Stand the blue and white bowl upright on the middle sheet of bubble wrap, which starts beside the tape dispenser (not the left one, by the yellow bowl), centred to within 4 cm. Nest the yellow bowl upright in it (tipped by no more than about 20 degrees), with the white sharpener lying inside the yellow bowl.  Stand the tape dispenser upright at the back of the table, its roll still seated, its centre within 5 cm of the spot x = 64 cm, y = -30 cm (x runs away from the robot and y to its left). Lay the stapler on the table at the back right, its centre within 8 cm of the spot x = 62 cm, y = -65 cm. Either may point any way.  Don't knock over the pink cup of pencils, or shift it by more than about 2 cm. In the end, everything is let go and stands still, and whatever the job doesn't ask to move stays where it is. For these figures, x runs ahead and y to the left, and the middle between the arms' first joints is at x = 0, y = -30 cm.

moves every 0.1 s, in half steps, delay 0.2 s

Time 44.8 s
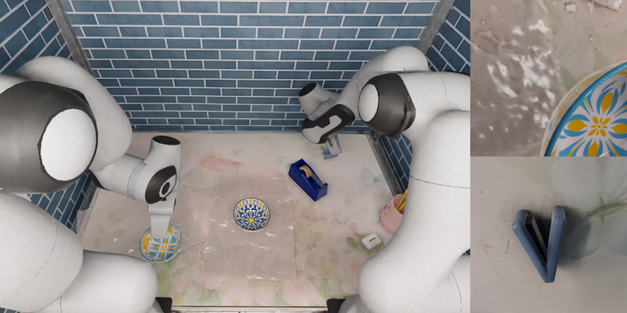C549 R601699437556582492509504599077e584580351 L444693346483592466513468406003e437548299

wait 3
R504496474499496504494 L524494510500506502500
R506492448498492508494 L549490520500510502500
R511488429497492512489 L568486526500512502500
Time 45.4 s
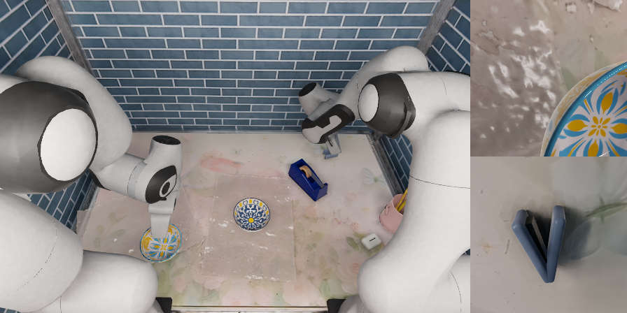C549 R601699437556583492509504600075e585579350 L445693346482592466512468406003e437548299

R512486431498490510500 L564488523498510500500
R509490434497490512500 L559488522498510500500
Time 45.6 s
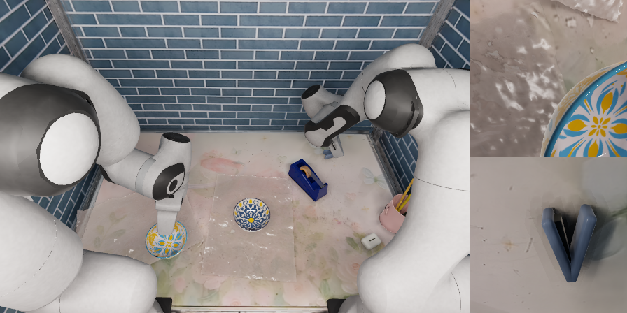C549 R601698431553584492506506600066e586576347 L450691349480592467507468405003e439548300

R507492434497490512507 L561488522498510500500
R508488432497490512500 L564490523498510500500
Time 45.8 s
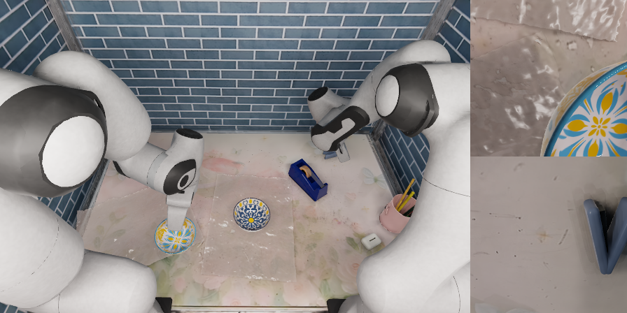C549 R603697424550586493502507600059e587571343 L457690351478592468503468405003e440548302

R507488434497490514500 L562490523498512500500
R505490433496488516500 L561490522498512500500
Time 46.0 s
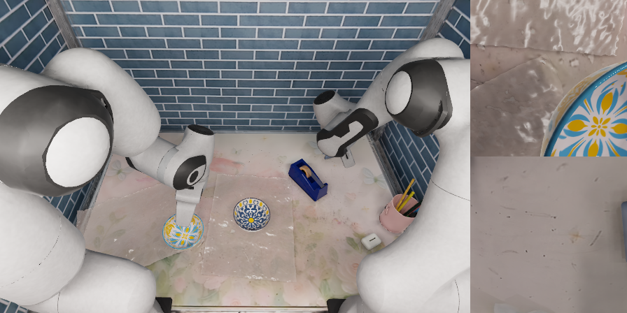C549 R603696418547588493498509600062e589567339 L463689354477592469499468405003e442549303

R508490432494488517500 L561490520498514501500
R507488434495484521500 L561492522498514501500
